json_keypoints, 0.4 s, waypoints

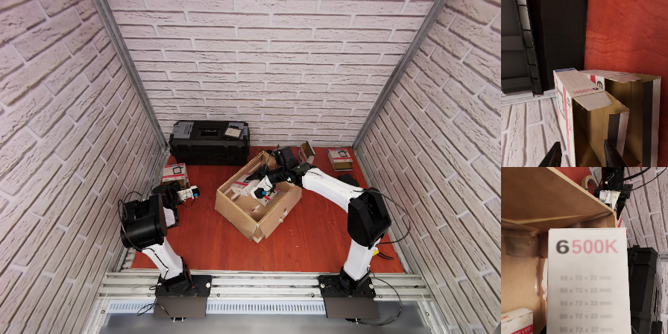R 349 58 197, 9 84 -54, 43 45 78, 37. L 409 410 79, 92 10 -38, -37 -6 -93, 35. Camera -128 71 893, 63 -1 -78, 0 -100 2
{"right": {"points": [338.2, -42.8, 261.5, 337.0, 44.9, 174.8, 361.4, 70.9, 219.6]}, "left": {"points": [298.1, 397.9, 124.6, 398.3, 408.6, 53.9, 418.9, 411.9, 105.1]}}

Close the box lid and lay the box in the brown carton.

{"right": {"points": [333.4, -42.2, 248.7, 325.9, 43.0, 160.1, 351.3, 69.8, 200.7]}, "left": {"points": [303.9, 405.6, 129.5, 404.1, 423.4, 60.4, 423.6, 427.0, 110.9]}}
